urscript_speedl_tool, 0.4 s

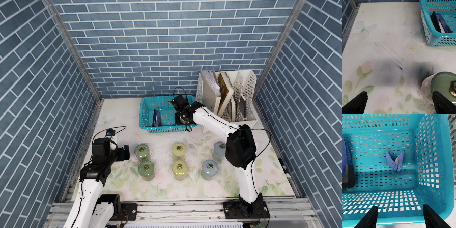R 62 751 559, -1 88 48, 100 0 2, 64. L -281 734 381, -1 66 75, 100 -1 2, 89. Camera 883, -1 78 63, 100 2 0

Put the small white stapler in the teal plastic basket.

speedl(in_tool([-0.060, 0.098, -0.115, -0.07, 0.00, 0.13]), a=5) # right
rq_move(71) # right
speedl(in_tool([0.000, 0.000, 0.000, 0.00, 0.00, 0.00]), a=5) # left
rq_move(0) # left
